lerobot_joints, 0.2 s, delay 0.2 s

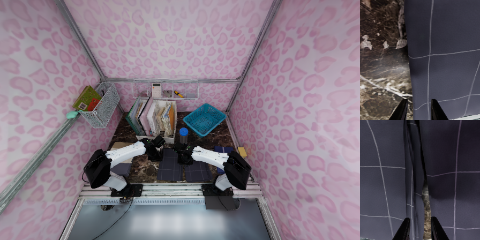R joints 54 85 53 -48 0 57, 165 -77 65, 10 15 -98, -6 -99 -15, 26. L joints -44 87 56 -52 7 -41, 184 99 64, -2 -17 -99, -6 -98 17, 29. Camera -120 -58 884, 64 0 -76, -1 -100 -1
{"right_j1.pos": 53.8, "right_j2.pos": 84.9, "right_j3.pos": 53.0, "right_j4.pos": -47.6, "right_j5.pos": -0.2, "right_j6.pos": 57.4, "right_grip.pos": 28, "left_j1.pos": -43.7, "left_j2.pos": 87.4, "left_j3.pos": 56.1, "left_j4.pos": -52.4, "left_j5.pos": 6.8, "left_j6.pos": -40.8, "left_grip.pos": 31}

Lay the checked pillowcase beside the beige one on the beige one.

{"right_j1.pos": 53.4, "right_j2.pos": 89.0, "right_j3.pos": 49.7, "right_j4.pos": -39.8, "right_j5.pos": 0.1, "right_j6.pos": 57.4, "right_grip.pos": 28, "left_j1.pos": -43.0, "left_j2.pos": 89.8, "left_j3.pos": 51.3, "left_j4.pos": -45.3, "left_j5.pos": 6.8, "left_j6.pos": -40.0, "left_grip.pos": 32}
